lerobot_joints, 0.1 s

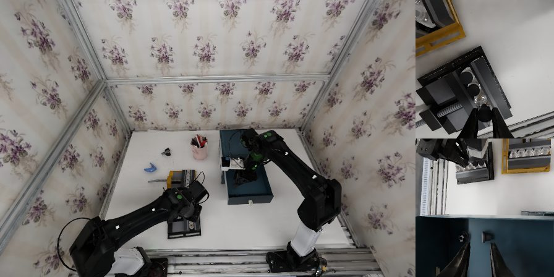R joints 23 103 98 -84 -30 -62, 267 -94 201, -17 47 -86, 98 -1 -20, 24. L joints -50 80 53 -50 -5 -26, 186 103 88, 22 -11 -97, -40 -91 1, 15. Camera -114 34 904, 66 -2 -75, -5 -100 -2
{"right_j1.pos": 22.6, "right_j2.pos": 103.3, "right_j3.pos": 98.1, "right_j4.pos": -84.2, "right_j5.pos": -29.6, "right_j6.pos": -62.2, "right_grip.pos": 28, "left_j1.pos": -50.2, "left_j2.pos": 79.8, "left_j3.pos": 53.3, "left_j4.pos": -50.2, "left_j5.pos": -4.8, "left_j6.pos": -25.6, "left_grip.pos": 17}

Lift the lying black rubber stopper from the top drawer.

{"right_j1.pos": 22.6, "right_j2.pos": 102.3, "right_j3.pos": 94.7, "right_j4.pos": -80.9, "right_j5.pos": -28.4, "right_j6.pos": -63.3, "right_grip.pos": 29, "left_j1.pos": -50.1, "left_j2.pos": 80.4, "left_j3.pos": 52.4, "left_j4.pos": -50.2, "left_j5.pos": -5.5, "left_j6.pos": -26.9, "left_grip.pos": 0}
